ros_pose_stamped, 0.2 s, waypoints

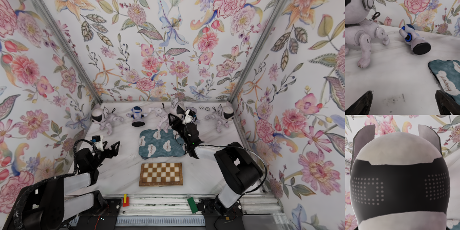R 427 -59 202, 87 49 -3, 25 -49 -84, 60. L 313 314 89, 92 -21 -33, -13 -96 23, 91. Camera -52 -59 796, 64 0 -77, 0 -100 0
right_pose: {position: {x: 0.4269, y: -0.0591, z: 0.2019}, orientation: {x: -0.696, y: 0.171, z: -0.508, w: 0.477}}
right_gripper: {position: 0.0596}
left_pose: {position: {x: 0.3126, y: 0.3143, z: 0.0889}, orientation: {x: 0.815, y: 0.011, z: 0.563, w: 0.134}}
left_gripper: {position: 0.0912}

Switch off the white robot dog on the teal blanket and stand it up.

right_pose: {position: {x: 0.4540, y: -0.0452, z: 0.1973}, orientation: {x: -0.732, y: 0.107, z: -0.580, w: 0.341}}
right_gripper: {position: 0.0192}
left_pose: {position: {x: 0.3380, y: 0.3646, z: 0.1126}, orientation: {x: 0.752, y: -0.046, z: 0.642, w: 0.141}}
left_gripper: {position: 0.0903}
